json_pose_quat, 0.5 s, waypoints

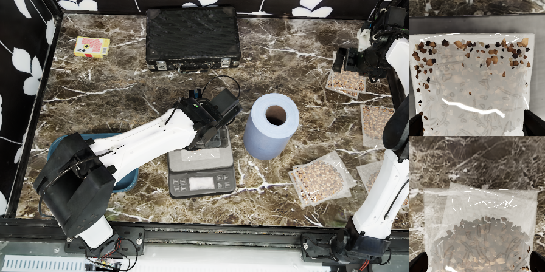R 522 -388 50, 33 -4 -94, -14 -99 0, 93. L 269 73 70, 24 4 -97, 13 -99 -1, 94. Camera -1 53 821, 35 0 -94, 3 -100 1
{"right": {"position": [0.522, -0.388, 0.050], "rotation": [0.009, 0.983, -0.067, 0.171], "gripper": 0.093}, "left": {"position": [0.269, 0.073, 0.070], "rotation": [0.011, -0.990, -0.062, -0.123], "gripper": 0.094}}

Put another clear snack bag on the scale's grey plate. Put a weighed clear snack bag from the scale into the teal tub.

{"right": {"position": [0.517, -0.387, 0.041], "rotation": [0.011, 0.985, -0.071, 0.160], "gripper": 0.095}, "left": {"position": [0.272, 0.071, 0.067], "rotation": [0.010, -0.990, -0.064, -0.122], "gripper": 0.095}}
